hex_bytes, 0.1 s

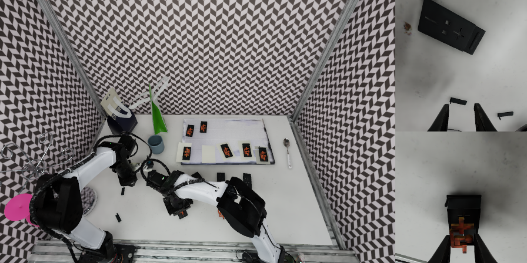R -89 850 283, 0 100 0, 89 0 46, 25. L -309 813 393, -1 100 0, 44 0 -90, 32. Camera 881, -1 77 64, 100 2 0

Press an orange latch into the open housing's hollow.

800800800800800800C3C800800800800800800A81
